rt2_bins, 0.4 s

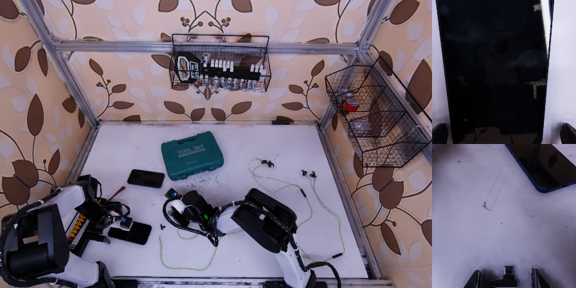R 280 117 13, 42 72 -55, 86 -50 0, 38. L 201 329 16, -6 -21 -98, -98 21 1, 93. Camera -118 -47 890, 64 0 -77, 1 -100 0

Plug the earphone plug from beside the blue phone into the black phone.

0 128 128 128 127 128 128 153 128 128 127 128 128 128 0
